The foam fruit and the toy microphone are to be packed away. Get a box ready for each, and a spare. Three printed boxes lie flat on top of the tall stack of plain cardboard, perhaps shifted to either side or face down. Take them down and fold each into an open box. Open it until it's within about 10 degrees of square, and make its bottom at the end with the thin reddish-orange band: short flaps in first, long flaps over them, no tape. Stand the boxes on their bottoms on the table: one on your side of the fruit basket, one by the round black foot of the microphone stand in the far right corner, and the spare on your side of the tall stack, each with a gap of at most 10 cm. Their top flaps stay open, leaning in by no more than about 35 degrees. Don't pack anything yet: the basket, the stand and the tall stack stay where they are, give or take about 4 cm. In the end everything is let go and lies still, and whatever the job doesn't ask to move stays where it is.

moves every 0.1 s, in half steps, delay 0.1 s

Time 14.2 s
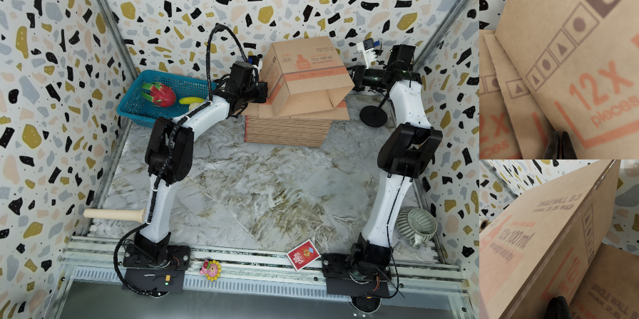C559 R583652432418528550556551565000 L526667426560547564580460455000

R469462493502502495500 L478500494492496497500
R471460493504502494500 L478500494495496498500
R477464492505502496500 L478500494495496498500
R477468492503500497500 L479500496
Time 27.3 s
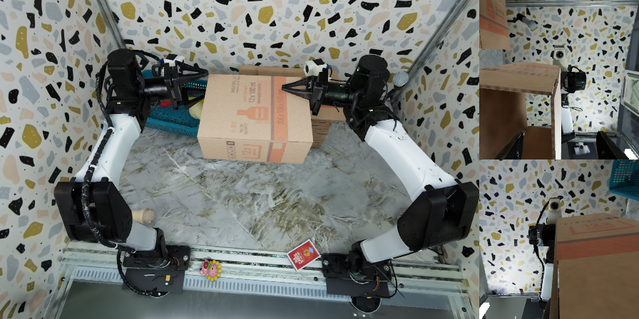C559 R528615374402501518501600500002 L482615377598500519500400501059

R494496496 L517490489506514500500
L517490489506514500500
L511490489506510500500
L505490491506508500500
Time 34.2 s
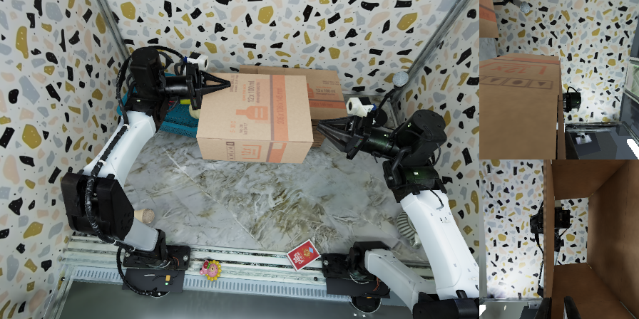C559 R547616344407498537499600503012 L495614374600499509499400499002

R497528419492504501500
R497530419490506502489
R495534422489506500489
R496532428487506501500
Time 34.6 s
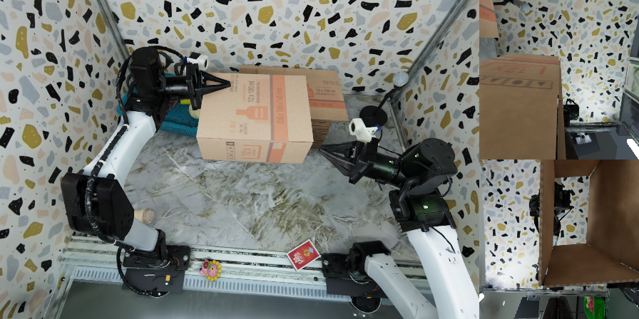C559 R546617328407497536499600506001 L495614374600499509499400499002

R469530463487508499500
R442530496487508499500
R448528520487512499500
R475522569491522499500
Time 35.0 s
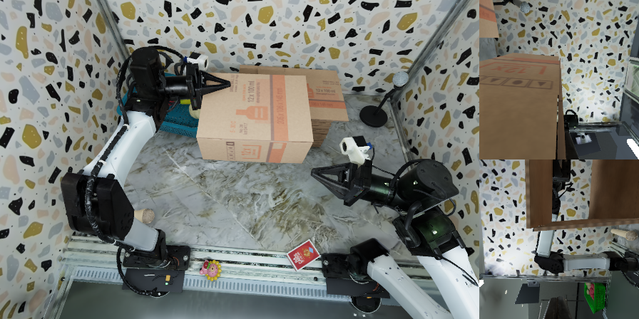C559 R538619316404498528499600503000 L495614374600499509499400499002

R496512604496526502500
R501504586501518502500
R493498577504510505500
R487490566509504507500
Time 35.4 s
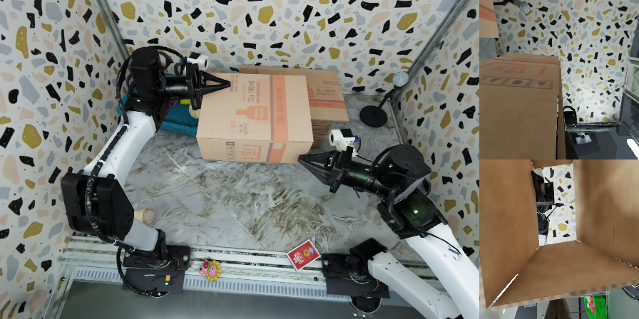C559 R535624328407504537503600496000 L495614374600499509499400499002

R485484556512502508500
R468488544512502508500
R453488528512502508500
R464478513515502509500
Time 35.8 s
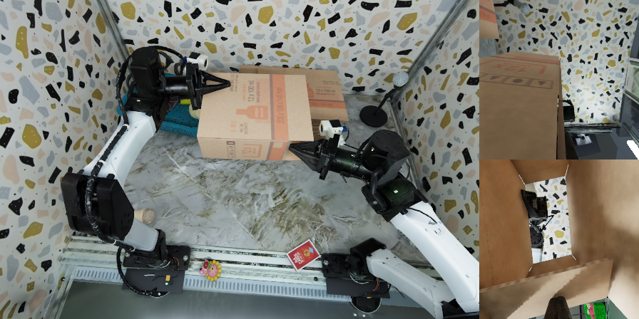C559 R531628339408506538504600494000 L495614374600499509500400499002

R483474507513504510500
R524472522512506508500
R551472533510504509500 L506500500
R572474543509502507500 L504500500
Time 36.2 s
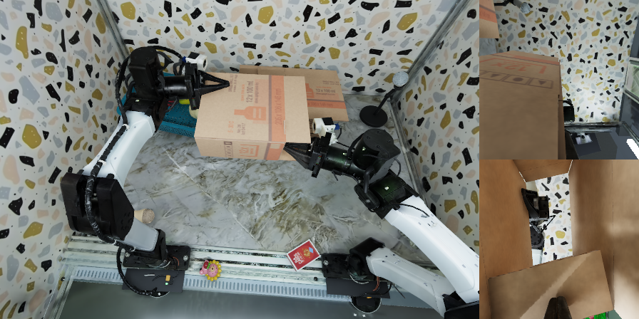C559 R529627342408504538503600496000 L495614374600499509500400499002

R552474526509498507500
R536472524509492505500 L497500503
R529468533511488506500 L497500503
R539466553511492506500
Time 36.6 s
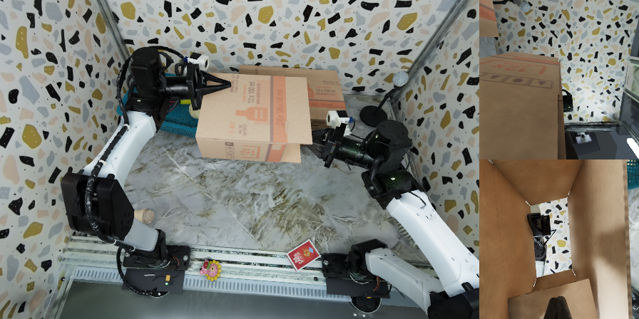C559 R538628350409504541502600494000 L496614374600499508500400499002

R538466564513494505500
R528464562512492504500
R523462566514494503500
R516466543514494503500
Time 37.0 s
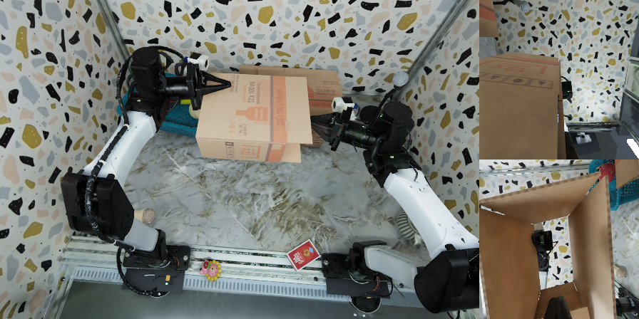C559 R544628361409503541500600493000 L496614374600499509500400499002

R516470548514496503500
R517472556514496503500
R521472576513498501500
R516476554512500502500
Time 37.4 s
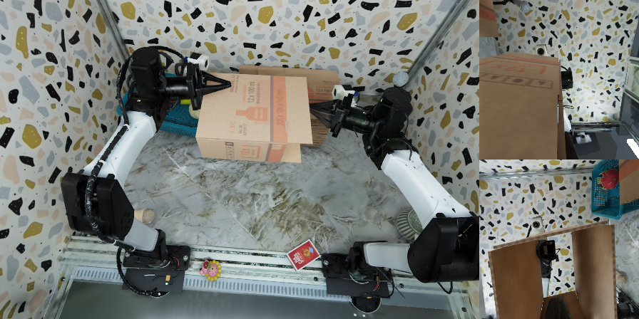C559 R546627373408502539500600495000 L496614374600499509500400499002

R512476554510500502500
R507474558512500502500
R510474580512500502500
R510480561507502501500
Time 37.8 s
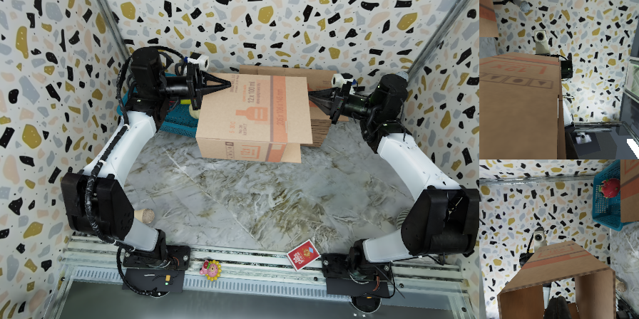C559 R547627383408501538500600496000 L496614374600499509500400499002

R480484536507502501500
R449480517507500501500
R451474512507502501500
R456478484507502501500
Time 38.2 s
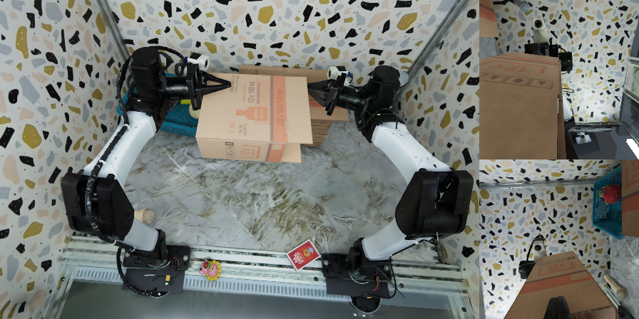C559 R544627389407501537500600496000 L496614374600499509500400499002

R474482454505506502500
R485482454505508502500
R480480432507506501500
R475476426507504501500
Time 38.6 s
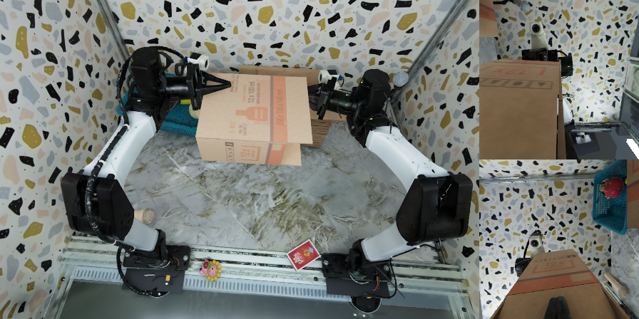C559 R539628386407502537500600496000 L496614374600499509500400499002

R478486427505504502500
R462492444503504503500
R449500465503506501500
R459504485501508502500
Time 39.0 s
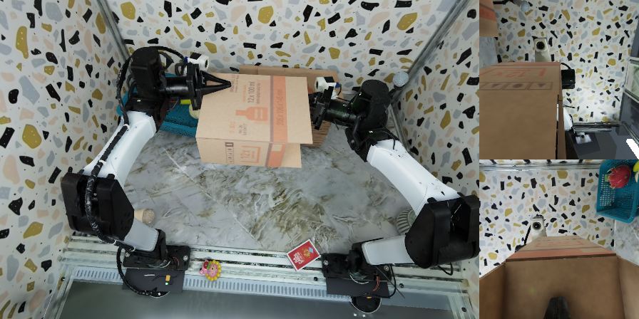C559 R533626374407501536500600499000 L496614374600499508500400499002

R483500496501508502500
R526506489503506503500
R554514478 L504500498
R575522467
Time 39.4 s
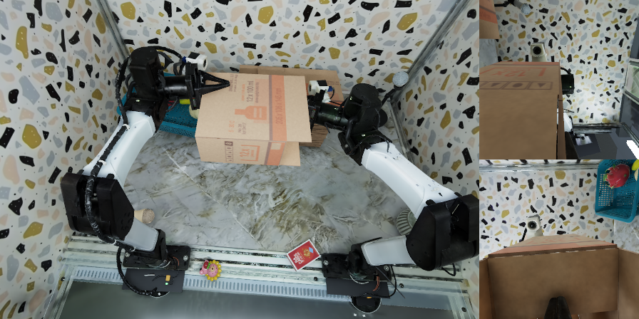C559 R530628374407502538501600497000 L495614374600499509500400499002

R560502473508502503500
R555500466510498502500
R556508463510496502500
R564522460508496503500
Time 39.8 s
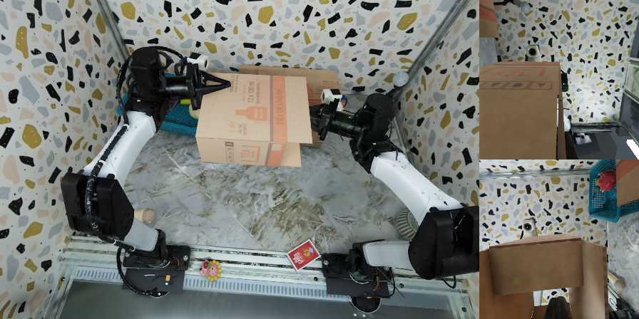C559 R541633371408502540500600496000 L496614374600499509500400499002

R543542469508498503500
R514556470510494502500
R498568475509494501500
R467548483509496501500
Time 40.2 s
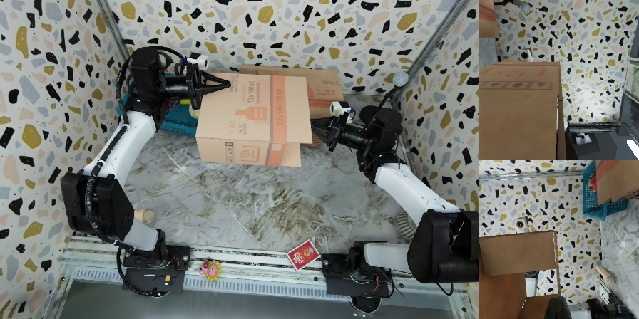C559 R548642368408502540500600495000 L496614374600499509500400499002

R440530492509500501500
R446506496512500502500
R467466503510506502500
R485434511507510501500
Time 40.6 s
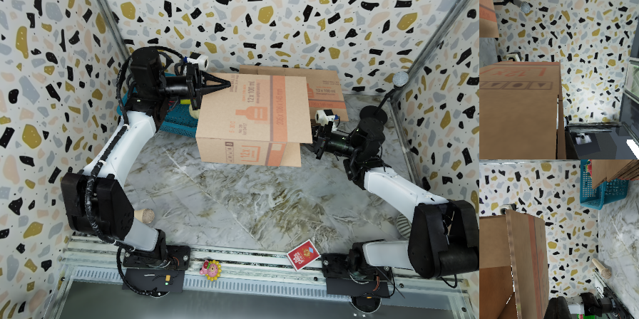C559 R539647365406501534500600497000 L496614374600499509500400499002

R474402511505510502500
R461374505507506501500
R506380493505506502500
R558396489501506502500
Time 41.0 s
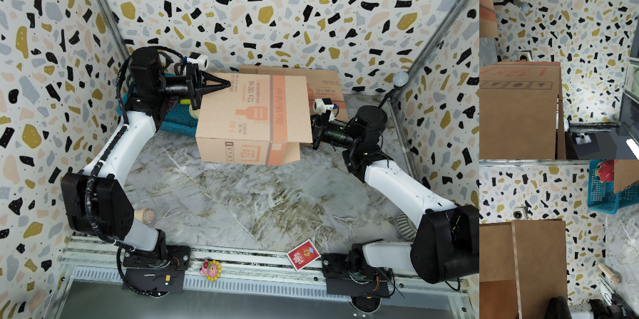C559 R534635367407500536500600499000 L495614374600499509499400499002

R586406483498506501500
R583404481
R540390472
R510380468498494501500
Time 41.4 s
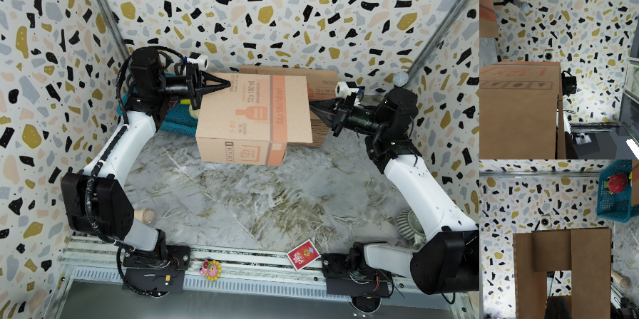C559 R546619368409499541500600500000 L495614374600499509499400499002

R466414471
R436456481
R444498491491500499500
R469534504491506499500
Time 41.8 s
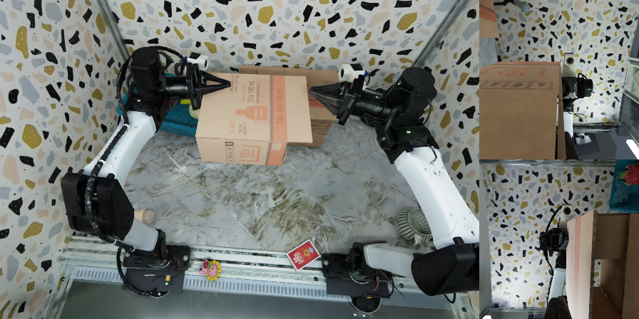C559 R540606363406499535499600502000 L495614374600499509499400499002

R490556513496510502500
R495556513498510501500
R483562507501506502500
R475546502508506503500
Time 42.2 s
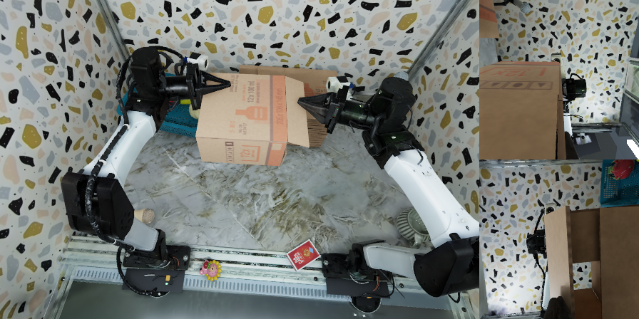C559 R537616364407502537501600495000 L495614374600499509500400499002

R474544500510504502500
R504522498510506502500
R532496498510506504500
R543484495510506504500
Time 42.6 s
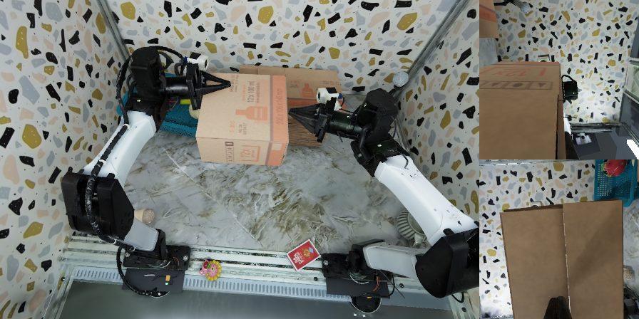C559 R534624364407503537501600495000 L495614374600499509500400499002

R544482490510504504500
R534482482510500502500
R526486480508498503500
R523490482505498502500
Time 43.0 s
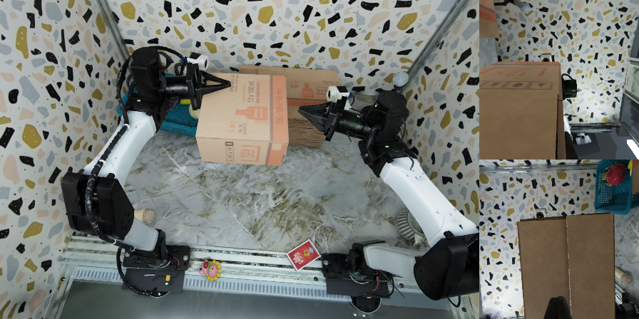C559 R540623365408501539500600497000 L495614374600499509500400499002

R522492484
R522492484
R522492484
R517492484
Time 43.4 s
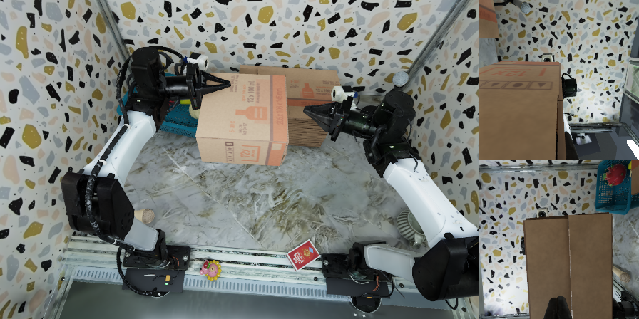C559 R543623364408501539500600498000 L495614374600499509500400499002

R511496485
R507498486
R506498489
R507498491
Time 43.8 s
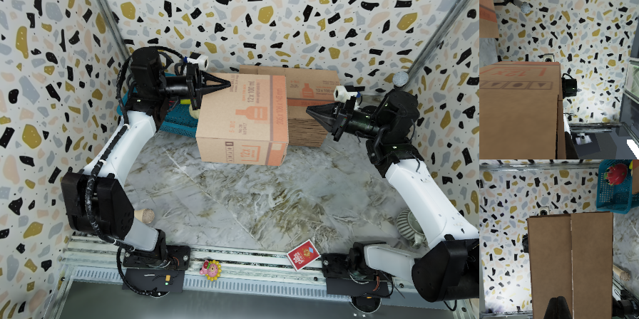C559 R544622364408500538500600499000 L495614374600499509500400499002

R505498491
R503498492
R502496495
hold
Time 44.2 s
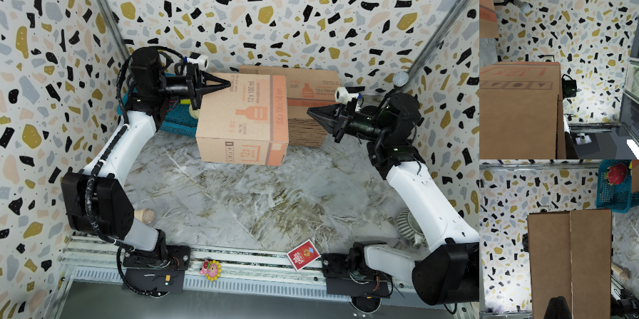C559 R545622362408500538500600499000 L495614374600499509500400499002

hold
hold
hold
hold
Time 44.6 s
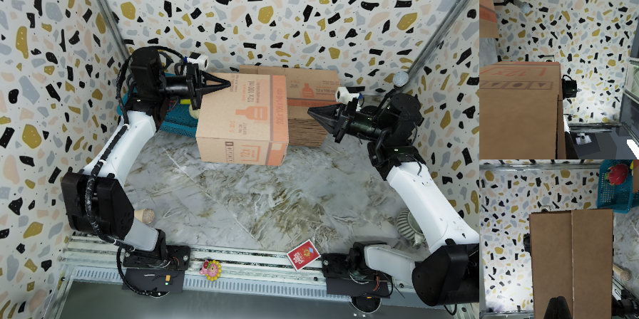C559 R545622362408500539499600499000 L495614374600499509500400499002

hold
R515504511508506488500 L483524496501500517499
R530506520518512475500 L465550493502498532499
R527502517517510478500 L468550492502498530499
R530496520523510471500 L459586489494498537499
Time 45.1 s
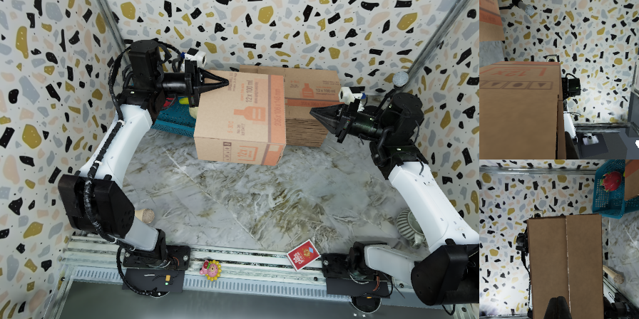C559 R548623364409503542504600502000 L493613374599506510506400493002

R534500525523512467500 L455614486486498545499
R544504532527516461500 L446620486487496553499
R548510536528518458500 L442622475489496557499
R548518536527518456500 L441616468491498556499
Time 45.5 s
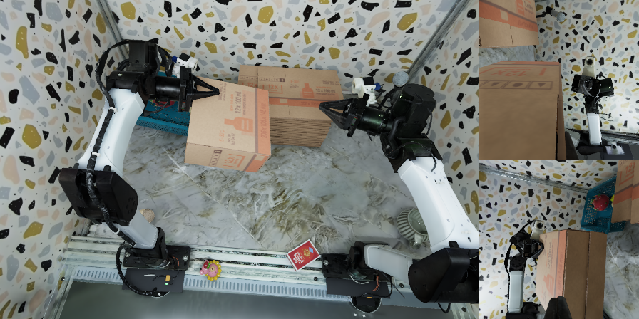C559 R553621366413509548519597516000 L486624375595527515528404494002

R548520536525518455500 L442610470493500555499
R533516527518514466500 L458582478493502540498
R534512529518514466500 L457578481493500540498
R539512531521514463500 L452582483492500542499
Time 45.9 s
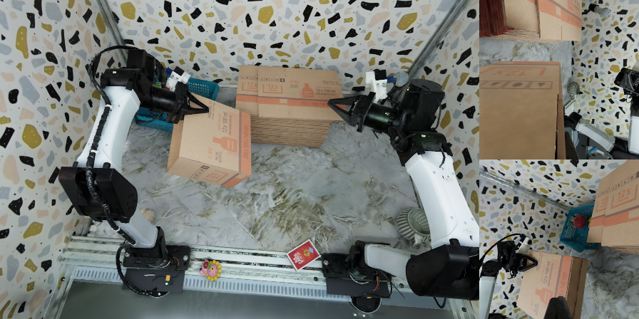C559 R560623370420518557538589525000 L479637372585550516551414495002

R552514546525514457500 L442590485492498549498
R559518553526514454500 L437598483491496551498
R560530561521506452500 L436596481489496552498
R559538564517500452500 L437588479488498550499
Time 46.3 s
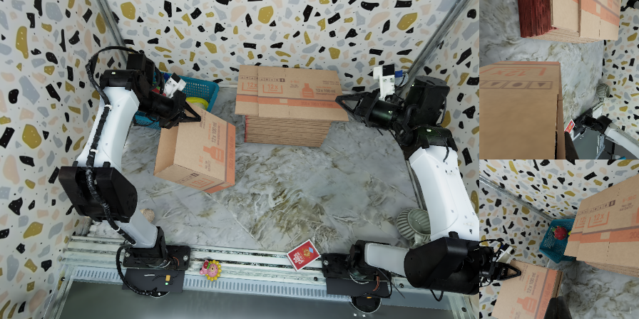C559 R567625376428525565555577531000 L471647372571568518570428495002

R548532554514496460500 L446566479491498541499
R545536551512494460500 L446558479492500538498
R545538551510492461500 L445558477489500537498
R545534555511492463500 L448552479491500536498
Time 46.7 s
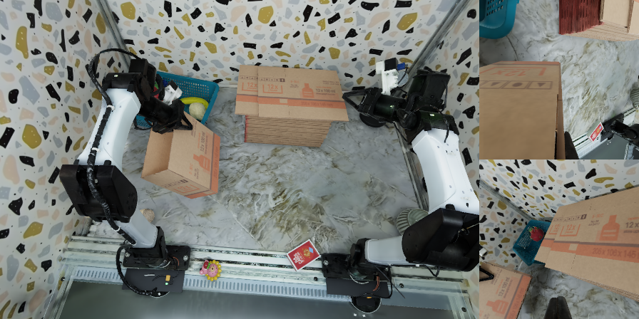C559 R575631385434534567569563536000 L464655372555581518583445496002

R548540558510492461500 L444552480489500537498
R550544557508492462500 L440552482490502539498
R547540554508492462500 L442550481489502537498
R549542555508492462500 L440552486488502538498
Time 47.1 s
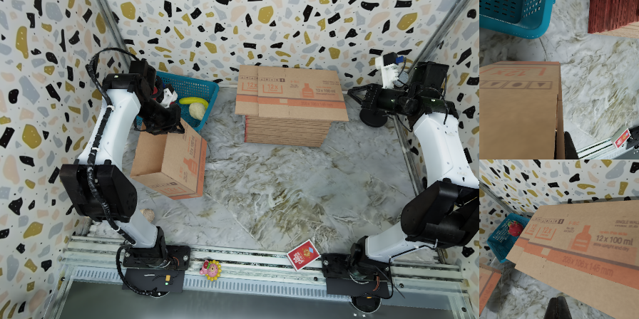C559 R583637395439541567577548541000 L457660372540590519592460496002

R549544555508492462500 L437554489488504540498
R549542555508492462500 L438554491488504538498
R550544557506492463500 L438554498487504536498
R553546558505492461500 L442554502488504533498
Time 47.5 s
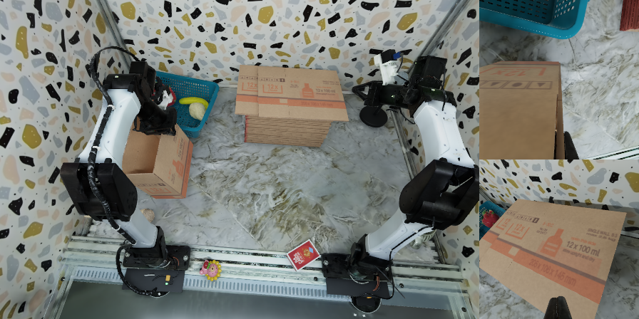C559 R591643404445548568583531546000 L449663373524595519597477494002

R549544555506492463500 L446552505489504531498
R549550555506492463500 L448550511491504530498
R546554559506492463500 L450548514490502528498
R541548557505494465500 L454548515491502525498
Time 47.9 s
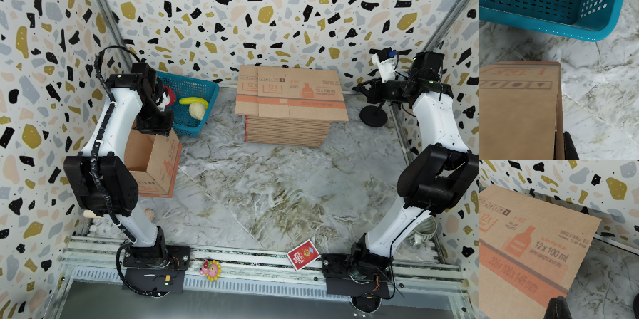C559 R597648412451553569586516549000 L443667375512598518599489492002

R522550554503496475500 L464544508491500519498
R508546546500498485500 L476536499492500512498
R496538543501498491500 L484534492492500508498
R494530542 L488536488492500506498
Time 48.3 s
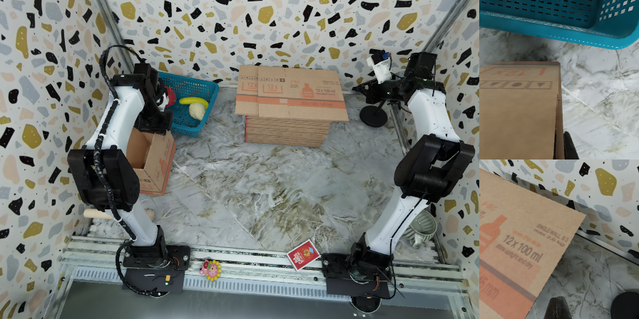C559 R602656419457558569586504551000 L439670379504598518600497491002

R486522538 L489536485489498505498
R482516536 L489532485491498504498
R484514530 L489530485491498504498
R487510525 L490530482490498502498
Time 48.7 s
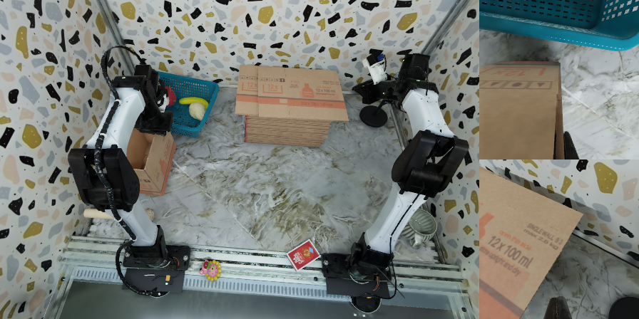C559 R602661424458559569586502551000 L439672379503598518600498491002

R488506518 L490532482490498502499
R489504515 L490536482490498502498
R488502514 L490540482490498502498
R488504514 L493538483490498502498
